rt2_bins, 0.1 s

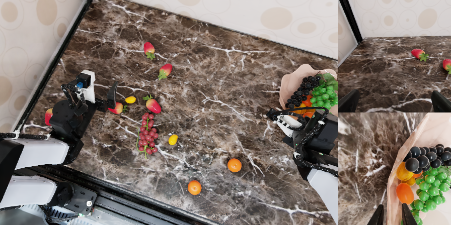R 450 -338 62, 65 -22 -73, 70 -22 68, 25. L 363 317 106, 97 7 -23, 6 -100 -7, 94. Camera 156 14 748, 27 9 -96, 33 -94 0

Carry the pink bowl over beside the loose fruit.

0 128 128 128 128 128 128 189 128 128 128 128 128 128 0
